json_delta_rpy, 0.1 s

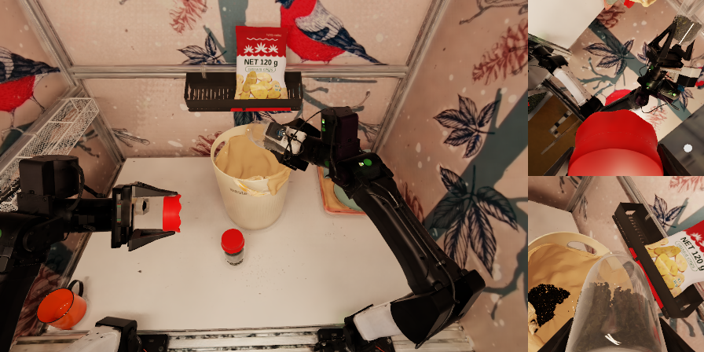R 382 -105 411, 73 60 -33, 63 -41 66, 66. L 150 125 430, 18 -95 -27, 70 -7 71, 65. Camera -127 -40 841, 67 -3 -74, -3 -100 1

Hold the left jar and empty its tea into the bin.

{"right": {"position": {"x": 0.6, "y": 0.6, "z": -3.6}, "rotation": {"roll": -2.9, "pitch": 1.3, "yaw": 0.7}, "grip": 0.27}, "left": {"grip": 0.26}}
